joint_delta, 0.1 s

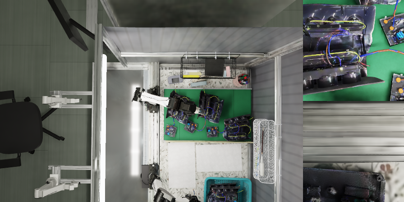R joints -26 97 55 -34 25 64, 270 -501 49, 2 -46 -89, -100 1 -2, 56. L joints -15 63 69 -52 0 0, 297 228 278, 67 -18 -72, -26 -97 0, 24. Camera 19 247 1993, -2 3 -100, 100 0 -2

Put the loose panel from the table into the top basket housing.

R500518485511488491501
